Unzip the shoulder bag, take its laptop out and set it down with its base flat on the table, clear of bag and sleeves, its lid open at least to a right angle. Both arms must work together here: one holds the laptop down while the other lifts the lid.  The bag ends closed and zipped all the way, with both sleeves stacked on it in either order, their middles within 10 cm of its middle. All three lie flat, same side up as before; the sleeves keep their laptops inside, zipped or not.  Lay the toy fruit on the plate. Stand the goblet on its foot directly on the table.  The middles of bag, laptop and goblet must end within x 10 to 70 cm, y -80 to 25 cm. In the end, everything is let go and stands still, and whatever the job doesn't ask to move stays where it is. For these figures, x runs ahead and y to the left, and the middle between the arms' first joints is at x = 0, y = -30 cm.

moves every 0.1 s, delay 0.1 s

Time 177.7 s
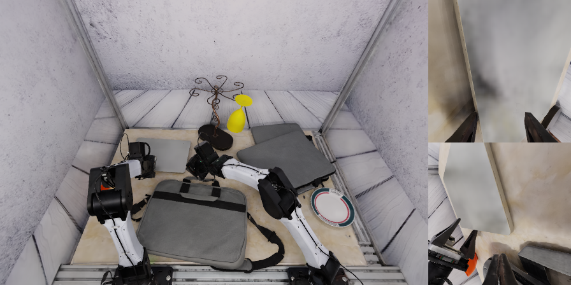C548 R470707390436568536559574467000 L428716400506581559505441581050

L507493517505501500500
L508490517506501500500
L507487517506501500500
L507483518507501500500
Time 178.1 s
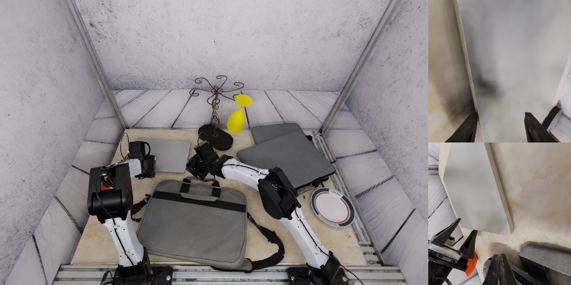C548 R470707390436568536559574467000 L428716400505582558505442581050

L507480518507501499500
L507476518507501499500
L508473519507501499500
L507474519508501500500
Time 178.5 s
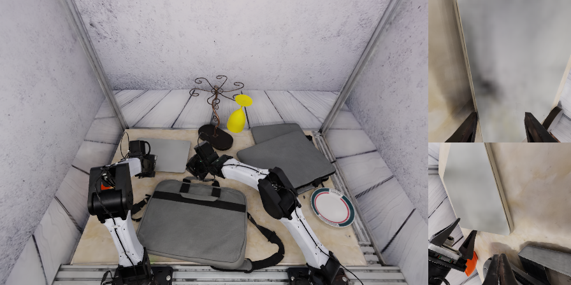C548 R470707390436568536559574467000 L428715400505583556505444582050

L507476518509501500500
L507477518509501500500
L507477518509501499500
L508477519509501499500
L508478518509501499500
